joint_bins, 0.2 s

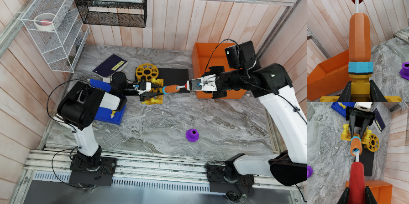R joints 32 74 96 -72 -17 -76, 235 -108 344, 37 58 -73, 81 19 56, 22. L joints -20 102 39 70 68 20, 296 27 204, 2 -100 3, -90 -3 -44, 22. Camera -186 33 894, 52 3 -85, 7 -100 1

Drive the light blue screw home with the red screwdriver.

128 128 129 127 127 128 46 128 128 128 128 128 128 46
